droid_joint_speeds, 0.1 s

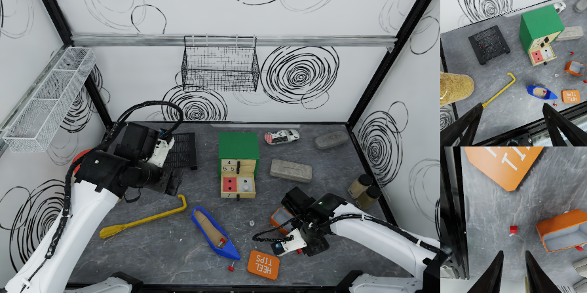R joints 35 73 43 -62 5 -73, 154 -212 71, 4 -9 -100, 95 32 1, 35. L joints -21 68 81 -70 -1 -1, 262 206 287, 51 -19 -84, -35 -94 0, 93. Camera -117 58 861, 64 -1 -76, 0 -100 1

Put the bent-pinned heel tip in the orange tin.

[0.05, 0.21, -0.23, 0.35, 0.00, 0.00, 0.63, 0.00, 0.00, 0.00, 0.00, 0.00, 0.00, 0.00]
